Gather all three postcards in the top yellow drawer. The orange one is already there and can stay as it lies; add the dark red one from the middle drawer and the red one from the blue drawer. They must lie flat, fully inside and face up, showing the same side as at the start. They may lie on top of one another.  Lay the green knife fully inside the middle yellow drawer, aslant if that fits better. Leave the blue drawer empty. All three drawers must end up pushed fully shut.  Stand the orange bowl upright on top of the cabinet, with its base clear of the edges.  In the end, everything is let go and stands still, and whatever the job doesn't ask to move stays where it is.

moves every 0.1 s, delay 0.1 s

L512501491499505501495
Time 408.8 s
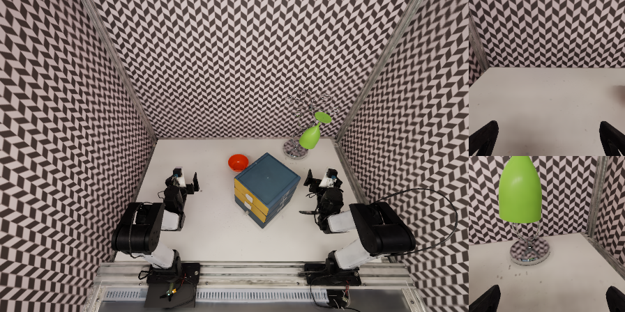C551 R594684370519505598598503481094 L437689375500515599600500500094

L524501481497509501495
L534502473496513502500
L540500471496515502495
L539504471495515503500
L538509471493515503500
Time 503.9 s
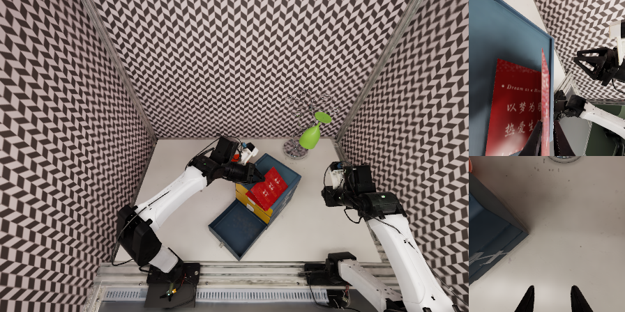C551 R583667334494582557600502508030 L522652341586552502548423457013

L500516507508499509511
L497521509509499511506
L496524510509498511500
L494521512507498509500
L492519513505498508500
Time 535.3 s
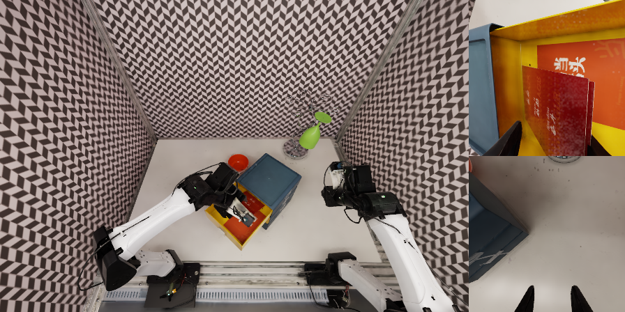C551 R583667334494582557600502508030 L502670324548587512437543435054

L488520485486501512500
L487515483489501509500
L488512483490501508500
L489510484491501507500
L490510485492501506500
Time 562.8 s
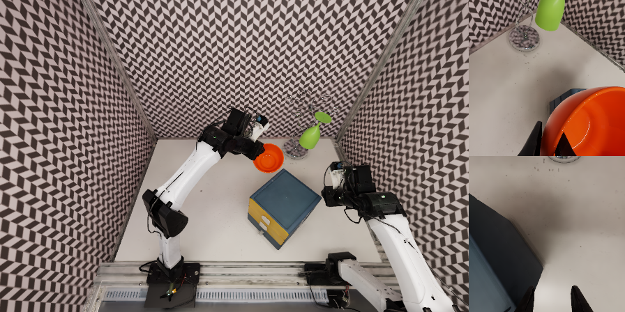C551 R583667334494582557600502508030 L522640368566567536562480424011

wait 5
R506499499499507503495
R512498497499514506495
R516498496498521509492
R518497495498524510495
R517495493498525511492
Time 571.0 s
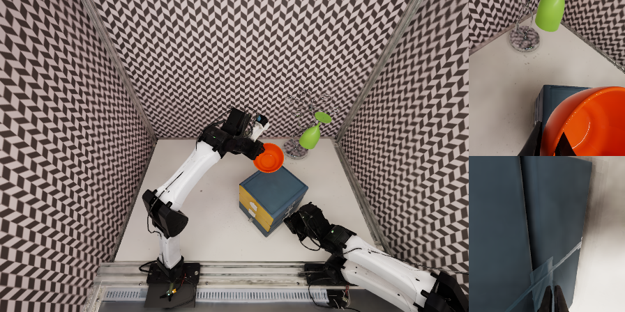C551 R549707324459575552546567441000 L522640368566566536562480424011

R491495518504502503500
R489491520505502504500
R490491521506502505500
R489490522506502505500
R489490521506502505500
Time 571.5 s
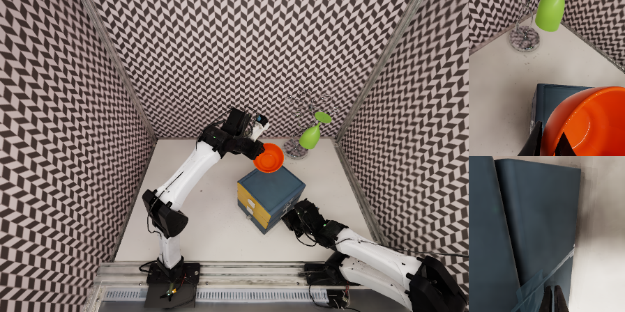C551 R547709328461576553545565439000 L522640368566566536562480424011

R489490519506502505500
R491489515505501505500
R493490511505501504500
R497488504504501504500
R501488498503501503500
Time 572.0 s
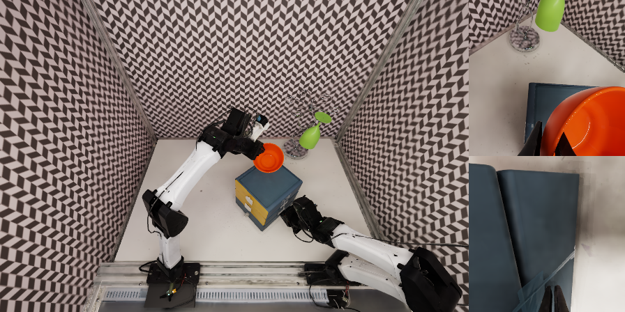C551 R546708331461574554544567440000 L522640368566566536562480424011

R506484490502501502500
R512485483
R518486475495501497514
R524489469490501493506
R527490463486501490500
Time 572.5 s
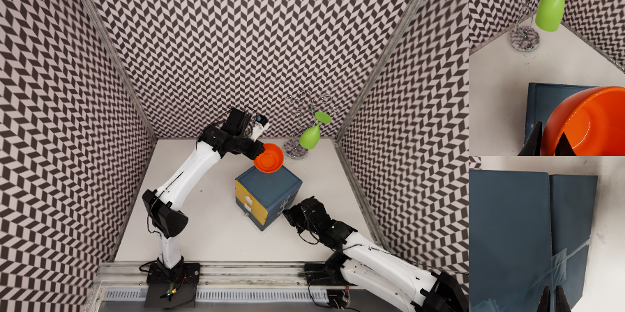C551 R548695329457568560540574445008 L522640368566566536562480424011

R530493458484501488500
R526505464485501489500
R521516473487501490500
R515524481488501491500
R511520486491501494500
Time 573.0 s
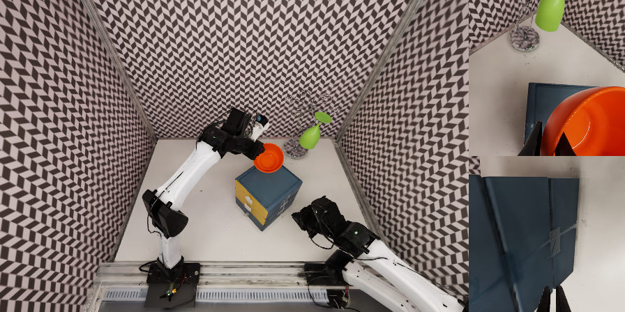C551 R553688321460573555543568441003 L522640368566566536562480424011

R508516490493501495500
R506514491494501496500
R505512493495501497500
R504510496496501498500
R503508497498501498500
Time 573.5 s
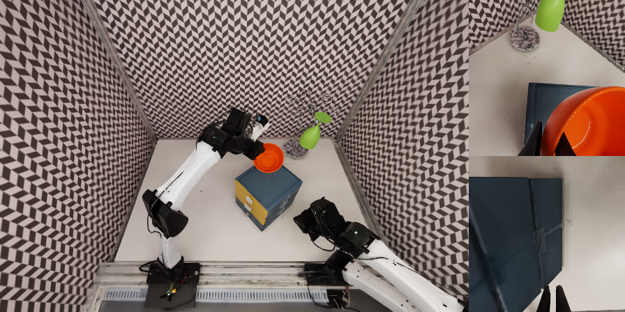C551 R555691319463577551545563437003 L522640368566566536562480424011

R502506498
R501503499
hold
hold
hold
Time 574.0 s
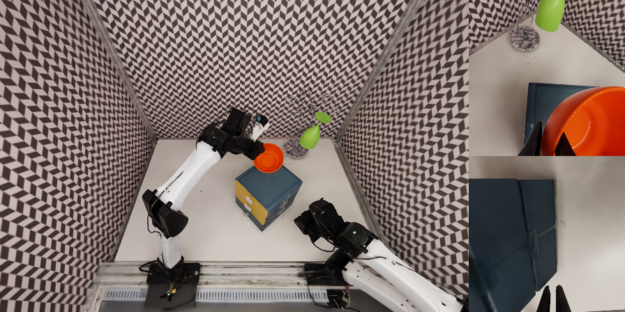C551 R556693318465579550545562436003 L522640368566566536562480424011

R499509512502503502500
R498519524504505503500
R497518525504505503500
R494515531507505505496
R490508535510505507500
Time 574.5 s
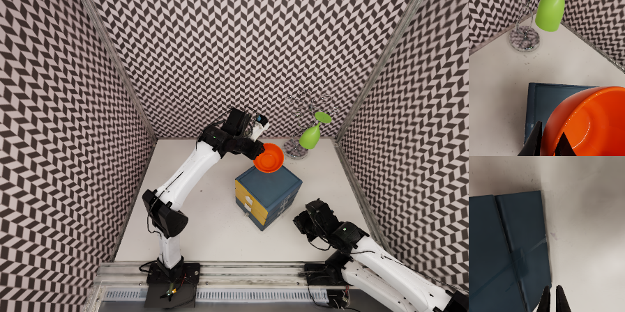C551 R557702322469580551542560432000 L522640368566566536562480424011

R491505531510504507500
R490500530509503506500
R488495530510502507500
R490493525509501506500
R490493521508501505500
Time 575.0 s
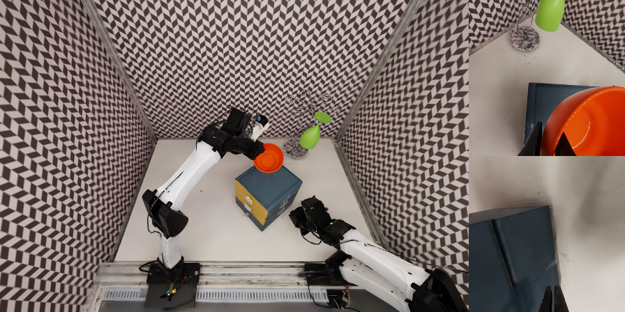C551 R556707330469577556538564433000 L522640368566566536562480424011

R490493519506500504500
R491492516506500504500
R492492515505500503500
R492490516505500504500
R493490514504500503500
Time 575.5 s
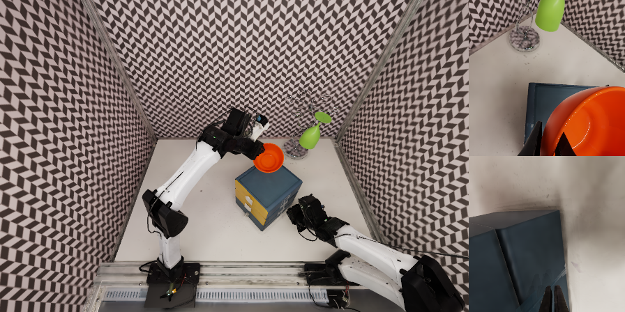C551 R554709334469575558537566434000 L522640368566566536562480424011

R493489514504500503500
R493487516505500503500
R492486519505500504500
R492486520505501504500
R492485517505500504500
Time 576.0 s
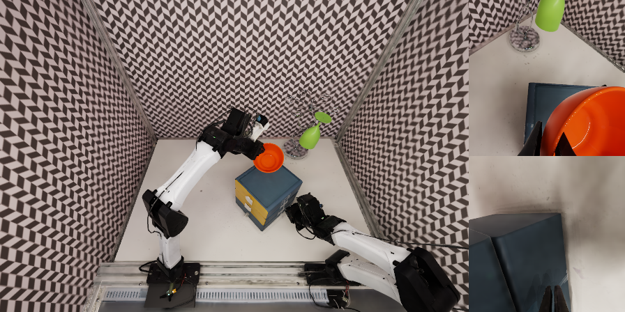C551 R553710336469576557536565433000 L522640368566566536562480424011

R492484514505500504500
R493485512505499503500
R493485512505499503500
R493485512505500503500
R493485511505500503500
R493485511505500504500
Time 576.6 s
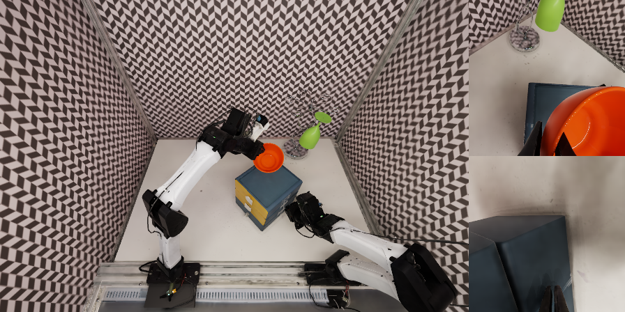C551 R553710337470576558536565433000 L522640368566566536562480424011

R494486510505500504500
R495488509504499503500
R496491506503499503500
R496494504503499502500
R497497502
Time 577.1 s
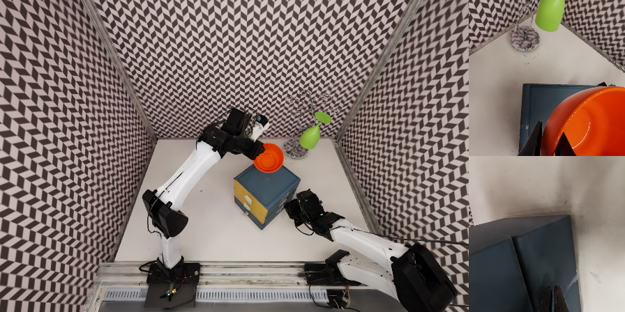C551 R552707339469574560534568435000 L522640368566566536562480424011

R498499500
hold
hold
R500502498
R501502498
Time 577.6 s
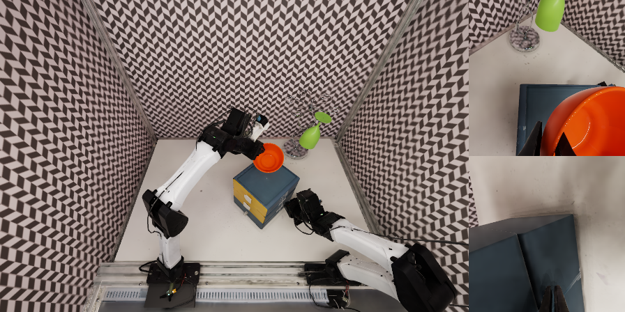C551 R552706340468572562534569436000 L522640368566566536562480424011

R501502498
R501502498
R500502498
R501503498
R501503498
R501503498
R500503497
R500503498
R506499490498500499500 L500506497496498501500
R512496482497500498500 L500512494492496502500
R519490476496500495514 L499518492489495503500
R527492470492499491506 L499522491487494504500
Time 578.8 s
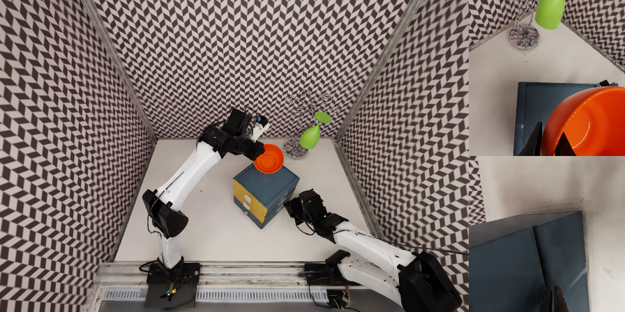C551 R552701340465568565532573440001 L523641366565568535563478425011

R534495468489499485505 L499524493486493504500
R538490469488499483500 L499527493485493505500
R531494473488499484500 L499524496487494504500
R530497473488499484505 L499522497488495504500
R528501473487498484505 L499518497490495503500
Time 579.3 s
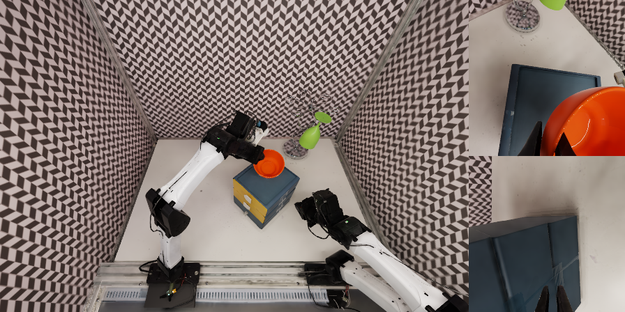C551 R560690334469570565539571441006 L522647363560574529568471433011

R529499475488499485500 L500516497491496503500
R526497478490499487500 L500516497491496503500
R520501480491499489500 L500514498493497502500
R514505483491499492500 L500517498491497503500
R510508486492500493500 L500519497490497503500
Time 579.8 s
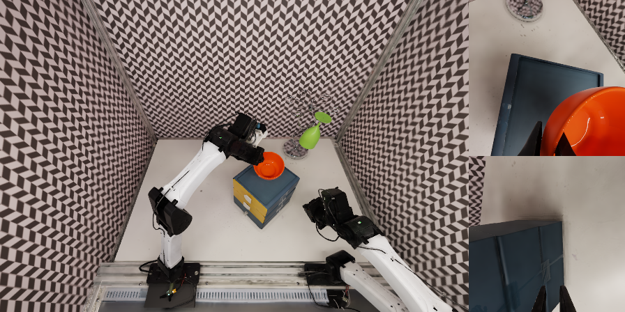C551 R566686329476575561547564439009 L522649362558577526571467438011

R509508489492501495500 L500521496488496503500
R508506490493501495500 L500518497490497503500
R507506491494501496500 L500516496490498502500
R506505493495501496500 L500515496490498502500
R506505494496501497500 L500516495489497502500
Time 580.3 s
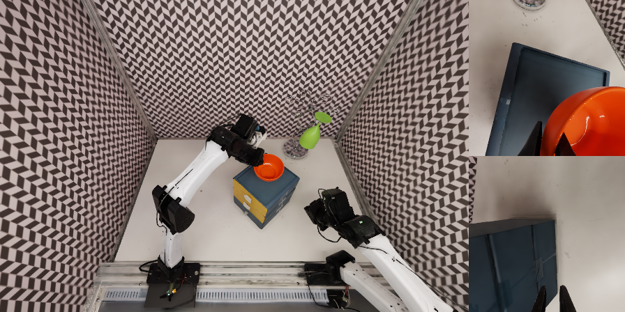C551 R568687327478579557549560437009 L522653361555581521574464443011

R505503497497501498500 L500517495489497502500
R503501499 L500515496491498502500
L500512497493499501500
L500510498495499501500
L500509498496500501500
